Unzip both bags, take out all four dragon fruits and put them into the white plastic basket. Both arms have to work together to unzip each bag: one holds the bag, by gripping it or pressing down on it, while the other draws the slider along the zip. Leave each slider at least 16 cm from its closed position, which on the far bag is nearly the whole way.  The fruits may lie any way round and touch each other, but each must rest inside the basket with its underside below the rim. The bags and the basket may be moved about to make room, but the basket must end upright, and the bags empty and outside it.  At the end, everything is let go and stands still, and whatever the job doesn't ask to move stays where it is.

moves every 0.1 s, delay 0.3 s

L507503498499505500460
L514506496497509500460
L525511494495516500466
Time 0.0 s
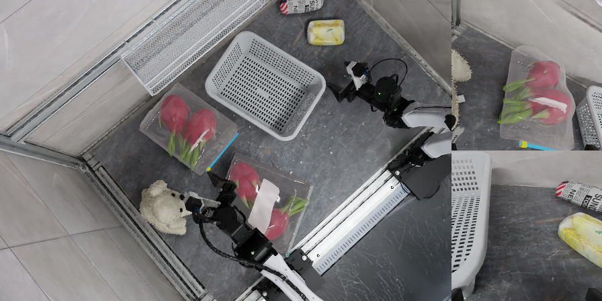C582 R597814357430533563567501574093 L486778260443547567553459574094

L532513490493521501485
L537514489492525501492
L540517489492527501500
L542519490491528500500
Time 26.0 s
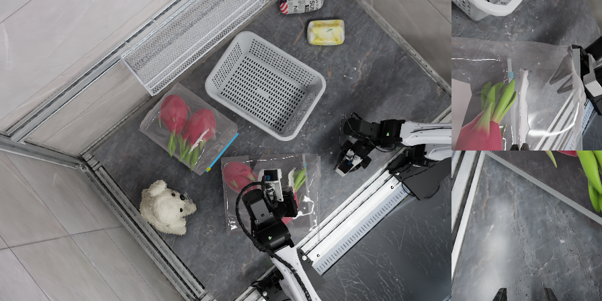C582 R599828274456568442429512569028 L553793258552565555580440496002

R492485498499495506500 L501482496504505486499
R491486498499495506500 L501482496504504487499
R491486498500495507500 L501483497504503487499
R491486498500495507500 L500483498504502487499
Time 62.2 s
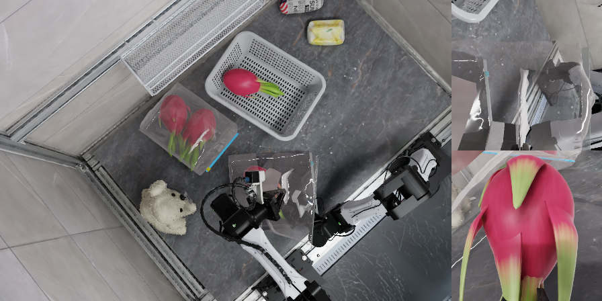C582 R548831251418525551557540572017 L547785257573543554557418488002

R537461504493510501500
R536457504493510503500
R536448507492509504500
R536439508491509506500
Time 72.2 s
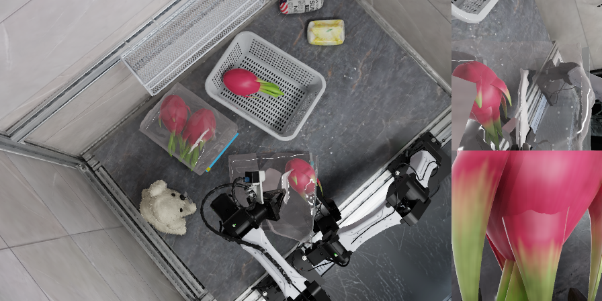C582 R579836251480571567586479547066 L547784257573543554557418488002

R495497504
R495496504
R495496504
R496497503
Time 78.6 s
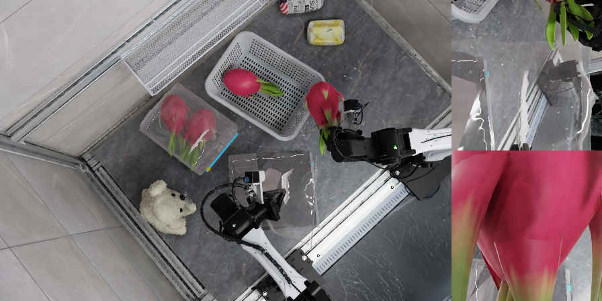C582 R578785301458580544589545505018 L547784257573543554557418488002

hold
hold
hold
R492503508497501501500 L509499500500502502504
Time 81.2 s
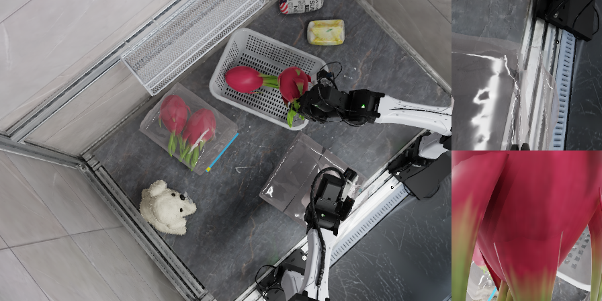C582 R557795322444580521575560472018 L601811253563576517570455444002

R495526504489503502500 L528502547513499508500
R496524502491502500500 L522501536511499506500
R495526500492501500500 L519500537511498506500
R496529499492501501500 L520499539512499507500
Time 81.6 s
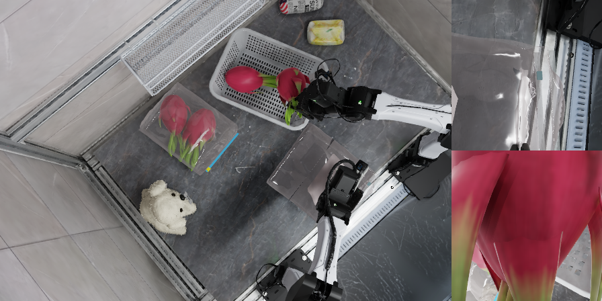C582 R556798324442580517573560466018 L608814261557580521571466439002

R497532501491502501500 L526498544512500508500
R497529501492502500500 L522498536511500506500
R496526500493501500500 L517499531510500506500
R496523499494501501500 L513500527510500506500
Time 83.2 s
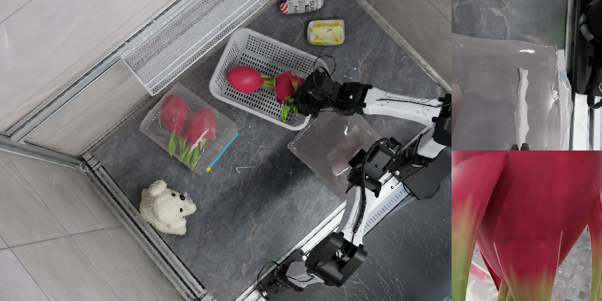C582 R555809328439579510568558455018 L625818283543584533571491430002

R500516497497500498500 L504498509504499500500
R500515496497500498500 L504499509504499500500
R501510497 L504498508503499500500
R500505498 L503498506
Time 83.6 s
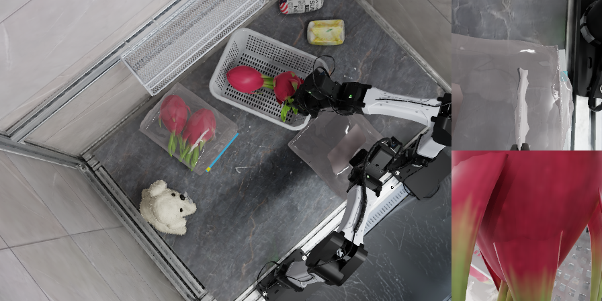C582 R554810328439579509568558455018 L625818284543584534571492430002

R501503498 L502498504
R501503498 L501498502
R502503498
R502503499
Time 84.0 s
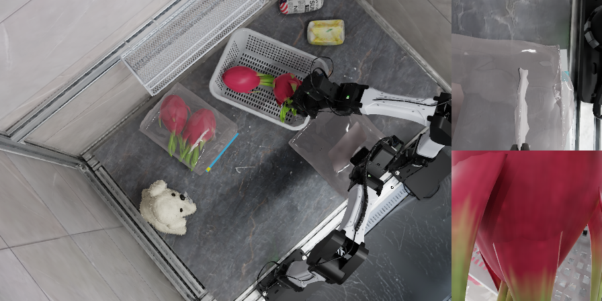C582 R554813328440579508568557454018 L626818286542583536571494430002

R502503499
R502503499
R502503499
R502503499
R502503499
R502502499
R502502499499500499528 L500500499500500500538
R503501499499500499528 L500499499500500500538
R504496499500500500518 L497495498500500500522
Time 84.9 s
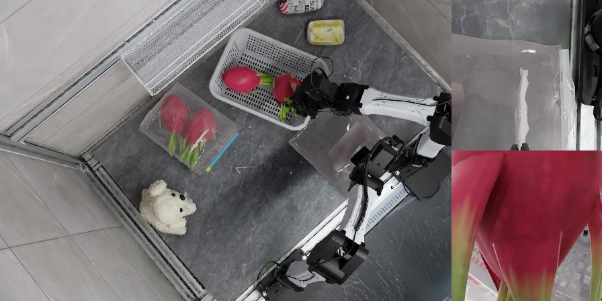C582 R554813328440579508568557453018 L626818286542583537571495430002

R503487500 L495492497
R506476498503495503500 L486486495
R509466495505491504500 L478479494
R509462493507487506500 L467474492
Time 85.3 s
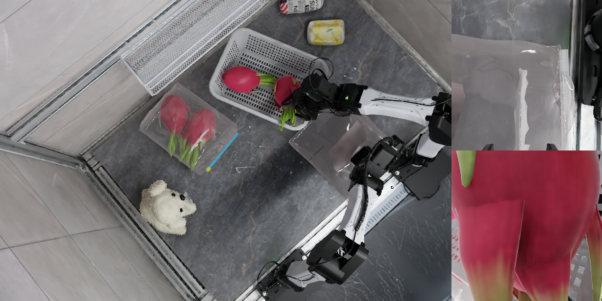C582 R556815327442581506570554453046 L626818286542583537571495430039

R508462493509485507500 L456472492501501500500
R506468494509485507500 L457480490
R506474494508486506500 L456489487499503502500
R506476494508486505500 L456494485498503502500
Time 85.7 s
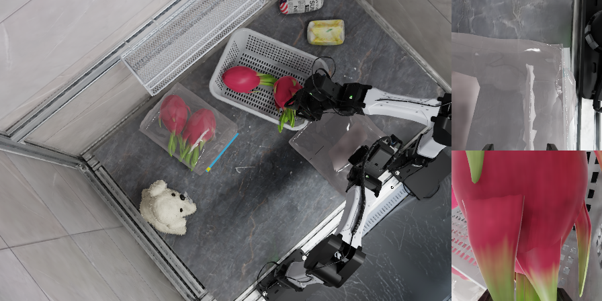C582 R558812325442581503573554458046 L621813286542582538572495431039

R505474494508486506500 L452495485498503502500
R503473495508489507500 L461494487498503501500
R504473495508489507500 L463492488499504501500
R505474495508488507500 L462493487499504501500
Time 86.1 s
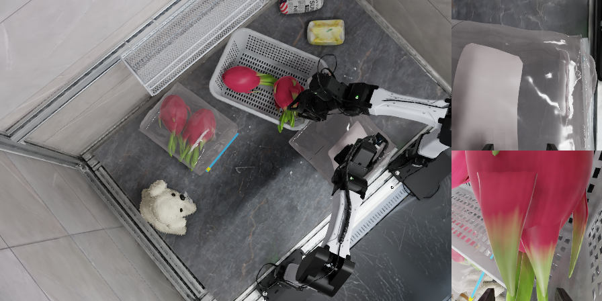C582 R560810322441580499577556470046 L608808287541582540573497431039

R504473494508487507500 L456493487499504501500
R503474496507489507500 L463495486498503500500
R504475495507489507500 L465495486498504500500
R505475494508488507500 L465496486498505500500
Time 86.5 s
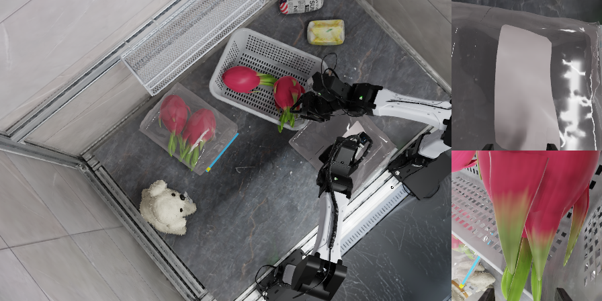C582 R562808320440580496578559480046 L596805287540582541573498432039

R507475493508487507500 L458494487498504500500
R505474495508489507500 L466493488499504500500
R505475494508489508500 L468489489500504499500
R505476494508488508500 L468485492501505499500
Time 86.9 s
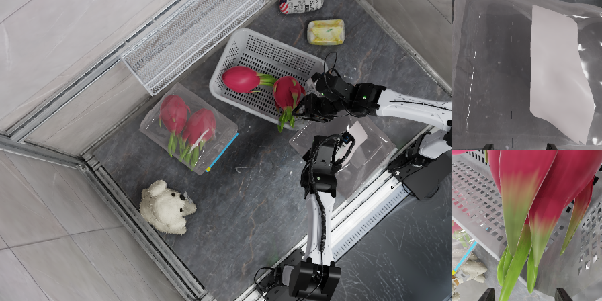C582 R563807318439579492579560490046 L583804287539583540573498432039

R506477493508487508500 L461483494502504499500
R504476495507489507500 L469486494502503499500
R505476494507489507500 L471491492500504499500
R505477493507488507500 L470494492499504498500
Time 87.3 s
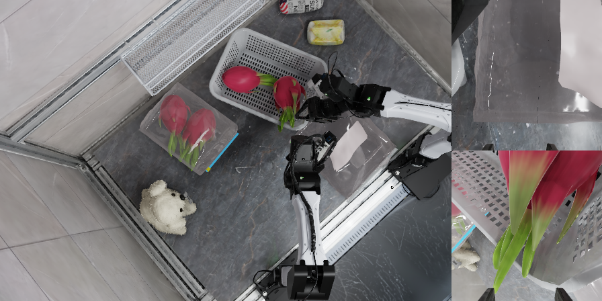C582 R565805316438578489578562500046 L570803287538583540573499432039

R506476492508487508500 L462493494499503498500
R505477494507489508500 L469497494499503498500
R506478493507489508500 L472500492498504498500
R506478493507488508500 L472499492498504498500
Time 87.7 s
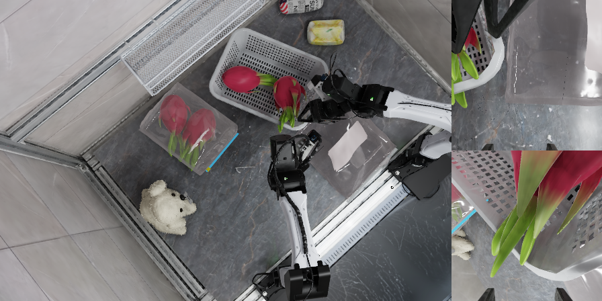C582 R567804314438577486577563510046 L558799288537582543574502433039

R507479492508487508500 L464497495499503498500
R505478494507489508500 L471498494499503498500
R505479493507488508500 L472499493499503497500
R506479492507488508500 L472499492499504497500
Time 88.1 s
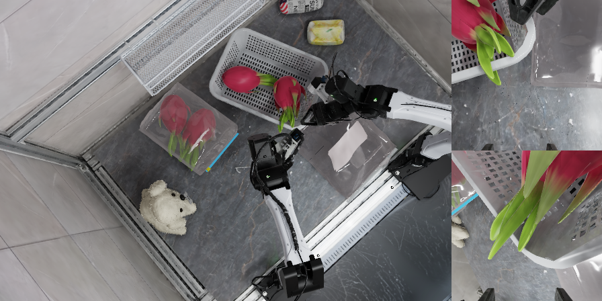C582 R569803312438577482574564520046 L546798290535583544574504433039

R507480491508487508500 L465498494499503497500
R506480493507489508500 L472499493499502497500
R505479492507488508500 L474499492499502496500
R506480491507487508500 L474499491500503496500
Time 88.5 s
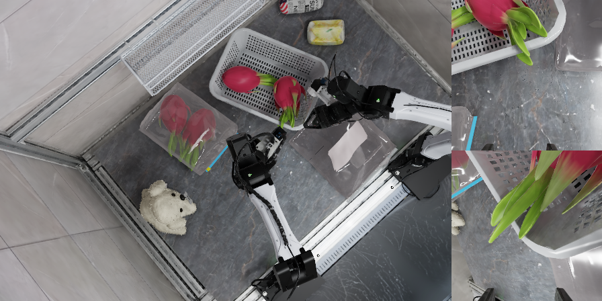C582 R571802309439576479570565529046 L533797291534582546575506434039

R507480490507486508500 L466498493500502496500
R506481491507488508500 L473500492500502496500
R506481491507488508500 L475501491500502496500
R507481490507488508500 L475500491501502496500
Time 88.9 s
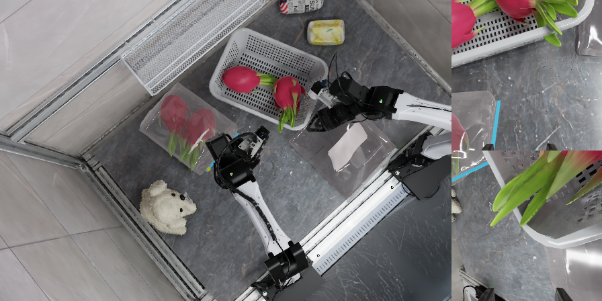C582 R572802307440576476566565538046 L521796292532582547575508434039

R507481490507486508500 L467499492502501496500
R506481491506488508500 L473500492501501495500
R506482491506488508500 L474501491501501495500
R506481489507487508500 L475502491501501495500
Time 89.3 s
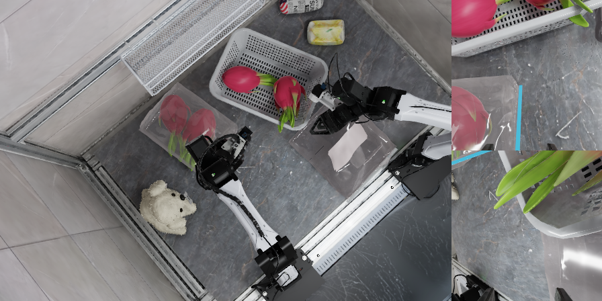C582 R574801305441576473560564547046 L508795292530581550575511435039

R507481489507487508500 L471501492502501495500
R506481490506488508500 L475502491502501495500
R505482490506489508500 L481505493501501495500
R505483490505489507500 L489507494501501494500
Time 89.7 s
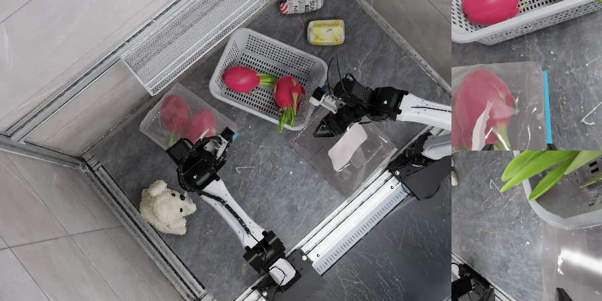C582 R576801304442576470554564555046 L495795292528580553576515437039

R504483490505490507500 L492507497501501494500
R504483490504491507500 L493507496501501494500
R503482491504492507500 L494506496501501494500
R502482492504493507500 L496505495501501494500
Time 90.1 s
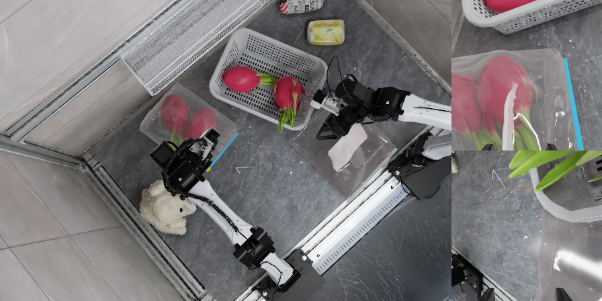C582 R578800302444576468549562561046 L486796292526579555577518438039

R502483493504493507500 L498504495501501494500
R501483493503494507500 L498504495500500494500
R501483493503494507500 L498504495500500494500
R501482493503494507500 L498505495500500494500
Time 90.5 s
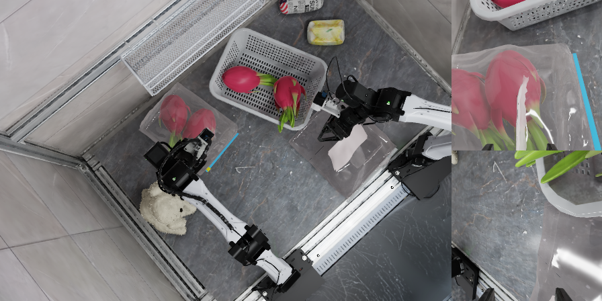C582 R579800301445576466545561564046 L482798293526578557576519439039

R501483494503495507500 L501505494500500494500
R501483494502496507500 L503504493500501493500
R500483495502496507500 L505503494500501493500
R500483495502496507500 L505503494500501494500
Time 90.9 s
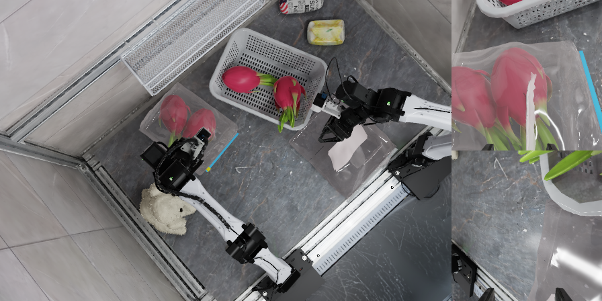C582 R579800300445576465543561566046 L480798294525578557577520439039

R499485496502497506500 L506503494499500494500
R499490498501498504500 L506503493499500494500
R498495499 L505503494499500494500
R498498501 L504503495499500495500
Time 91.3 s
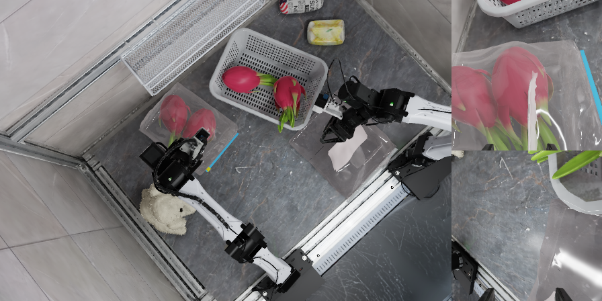C582 R580798299444575465539562568046 L479798294525578558577520439039

R498498501 L504504497499500497500
R498498501 L503504499
R498498501 L502503499
R498498501
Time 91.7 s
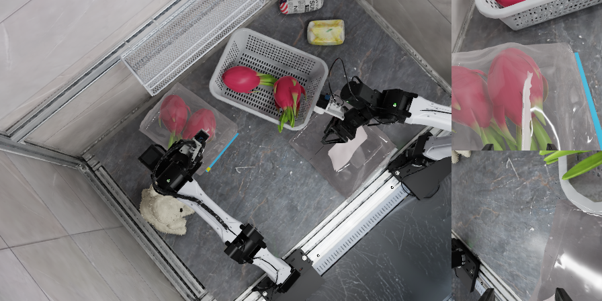C582 R580796298442574464537562569046 L480798292528577558577517439039

R498498501 L500498501
R498499501
hold
L500498501
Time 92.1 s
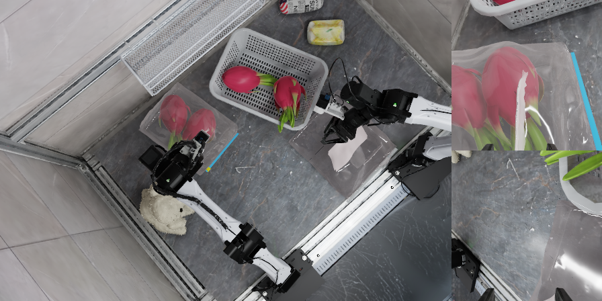C582 R580796298442574464537562569046 L481799292530577557578515439039

L499498501
L500498501
L500498501
L500497501
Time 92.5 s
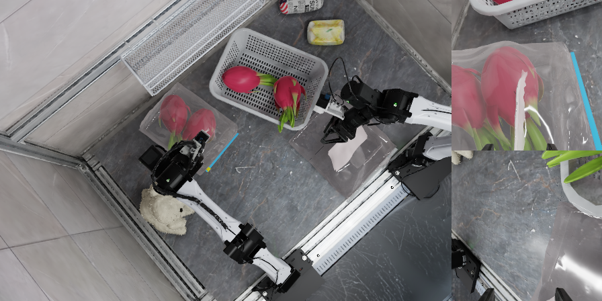C582 R579795299442573465536562569046 L481800292530577557578515439039

L500497500
L500497500
L502505506
L504511510500501500500
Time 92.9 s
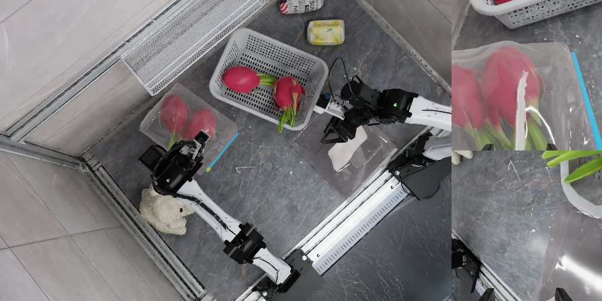C582 R579795299442573465536562569046 L481800292530577557578515439039

L503512509
L504512511
L504516510
L503519509
L502517508
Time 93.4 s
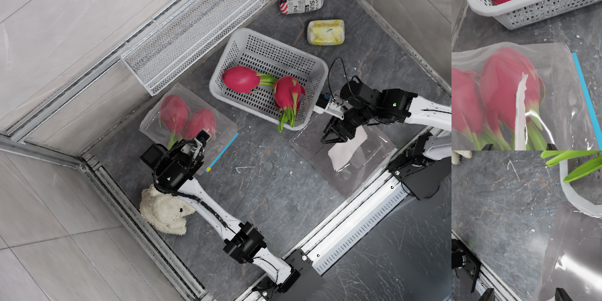C582 R579796299442573465537562569046 L481801294530576557577516438039

L501514508
L501515507
L502516507
L501516507498499499500
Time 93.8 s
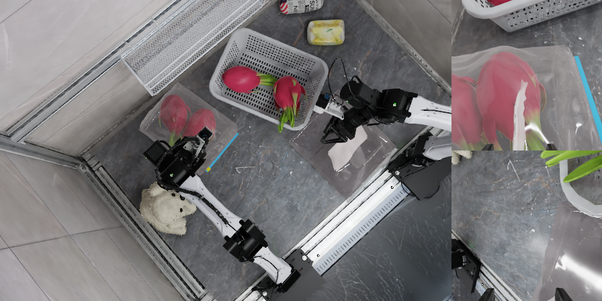C582 R579796299442573465537562569046 L483804296530576557576517438039

L501515505
L500514503
L500514501497499498500
L499513500497499498500
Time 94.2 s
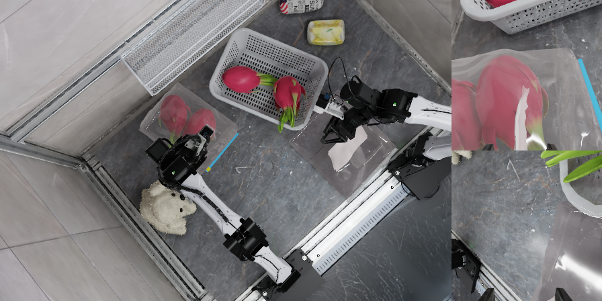C582 R579796299442573465537562569046 L483805298530576558576518438039

L499513500497499498500
L499513500497499498500
L499512500497499499500
L500508500
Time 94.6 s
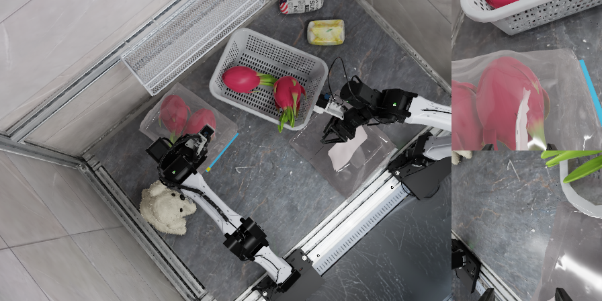C582 R579796299442573465537562569046 L483806298530576558576518437039

L500503500
L500503500
L500503500
L500503499
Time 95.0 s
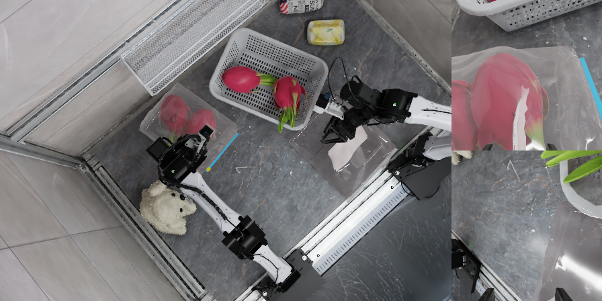C582 R579796299442573465537562569046 L483808299531576557576516438039

L500503499
L500503499
L500502499
L500502499
L500502499
L500502499
L499502499499499500461
L500502500499500500461
L499502499499500500483
L499503498
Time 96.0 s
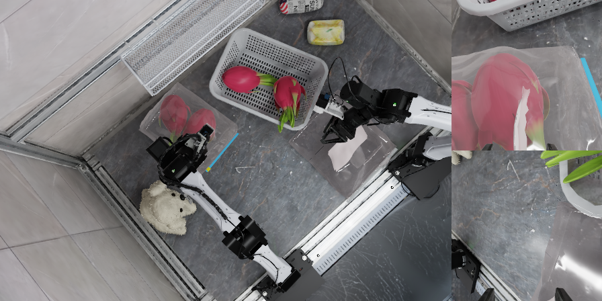C582 R579796299442573465537562569046 L483808299530576557577516438028

L499503498
L499503498
L499503498
L499502498
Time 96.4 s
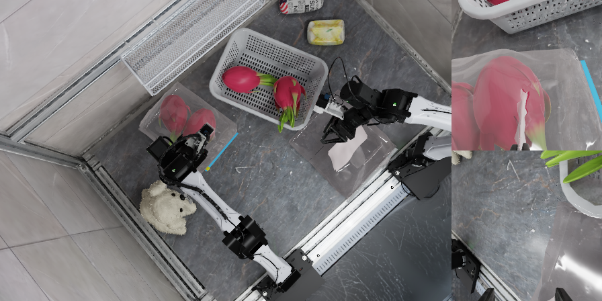C582 R579796299442573465537562569046 L483808299530576558577517438002

L499502498
L499502498
L500502498
L500502498
L500502498
L500502499
L500502499
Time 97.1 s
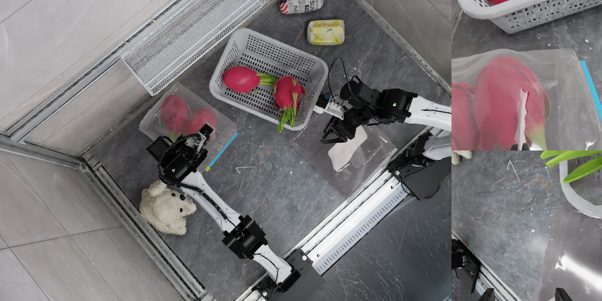C582 R579796299442573465537562569046 L483808299531576558577516438002

L500502499
L500502499
L500502499
L500502499
R500500500500500500492 L505498496499499499499
R501500500500500500492 L510494493498498498499
R501500500500500500495 L522494485496495495499
L534493477494492491499
L534492478493492491499
L537492480494491490499
L539492482495490490499
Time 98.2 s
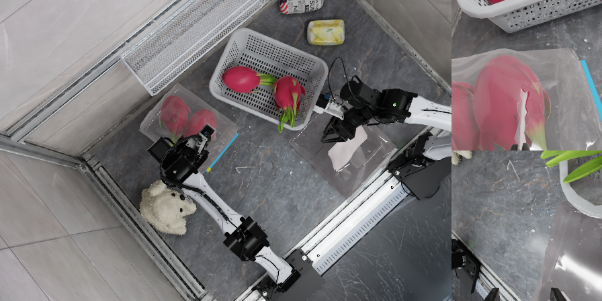C582 R579796299442573465537562569038 L485808297530576558578515439002

L543492479495490489499
L546492478495490488499
L545492479496490488499
L543491479497490488499
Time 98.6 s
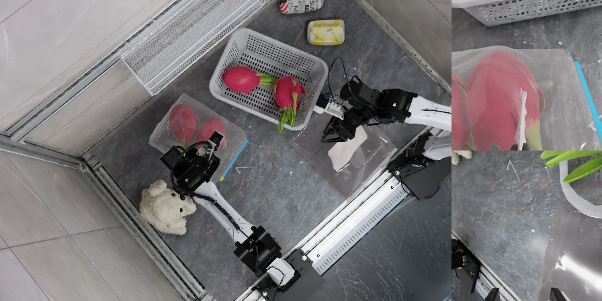C582 R579796299442573465537562569038 L495808290531578554584505445002

L544491477497489488499
L545491476497488488499
L544491477497488488499
R499501492501497501500 L545491476498487487499
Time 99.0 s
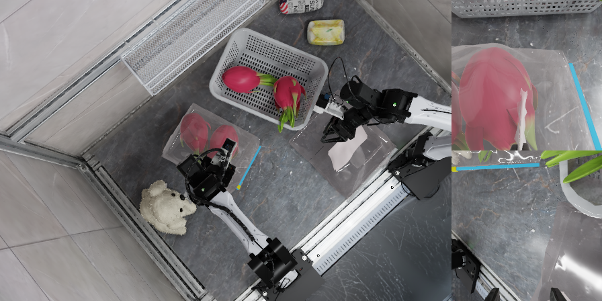C582 R579796299442573465537562569038 L506808283532578553588496453002

R497502483502494502500 L544491475498486487499
R496503478502492503500 L543491475499486487499
R495506470503489504500 L543491473499484487499
R494507466505487505500 L543491472499483487499
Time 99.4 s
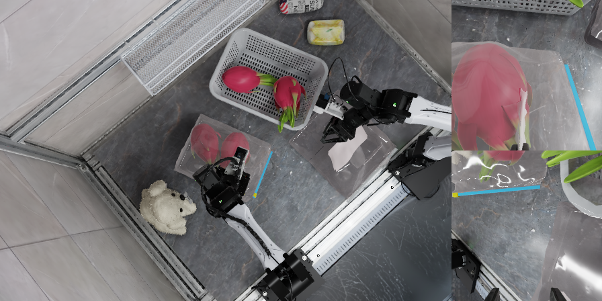C582 R579796298442573464536562570038 L517808275532578554592489462002

R494506464505486506500 L541491472499482487499
R492505463506486507500 L536491473500480487499
R491506462506486507500 L531491474501478487499
R491506465505487507500 L526491477502479488499
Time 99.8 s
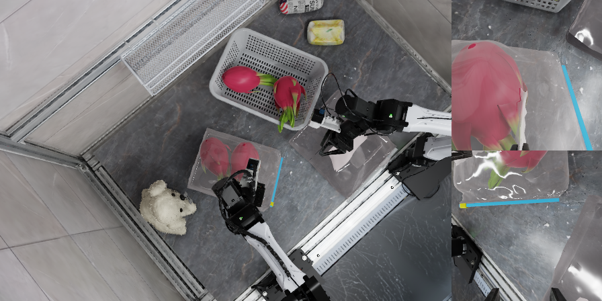C582 R577797287445573459525561575038 L528808267528578556595484474002

R491508464505486507500 L521491479502478489499
R490512464506486506500 L517491481503477489499
R490513465506487505500 L513491483503478490499
R490511463506486506500 L510491483504477491499
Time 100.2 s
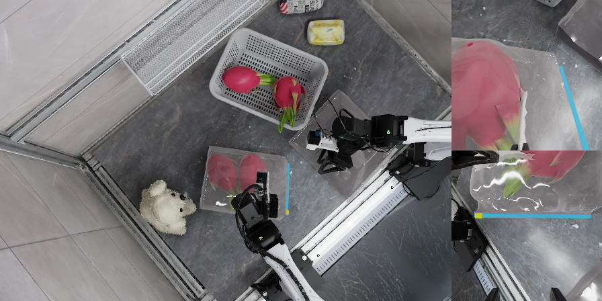C582 R575797274447571453508559580038 L536807258522578559598480491002

R490508465506486507500 L507491485504477491499
R490505467505487507500 L506491486505478491499
R490501479504491506500 L505491491505484491499
R488500484503494506500 L504493494506486492499
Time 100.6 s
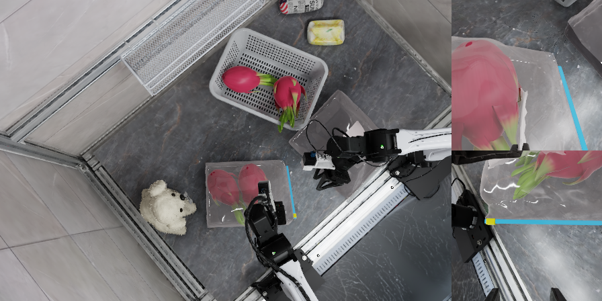C582 R573800261452571449493555583038 L538807252511578562597478510002

R487500485502495506500 L505494495506488492499
R488503483502495505500 L506496495506489493499
R489503484502495504500 L506496496506490493499
R489502488502496504500 L507497497506492493499
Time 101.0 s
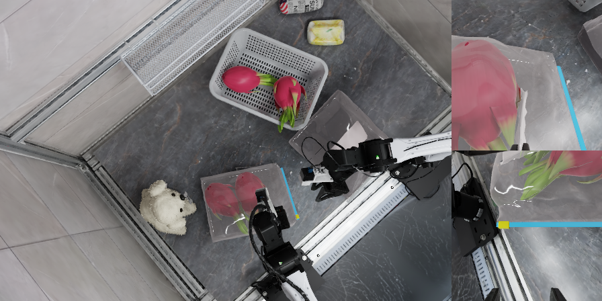C582 R572801253454571446482552584038 L538807248503578563594477524002

R490500490502497504500 L508497497506494493499
R490500490501497504500 L509497497506495494499
R491501490501497503500 L509498498506496494499
R491501490501497503500 L510499498506497494499
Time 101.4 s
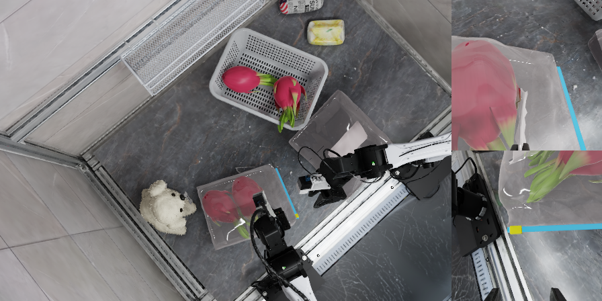C582 R570803249456571445477550583038 L537808247496577564591477534002

R492501492501498503500 L510499498505498493499
R493500494501498503500 L511499499505499493499
R494499497 L511499500505500494499
R494499498 L512499500505501494499
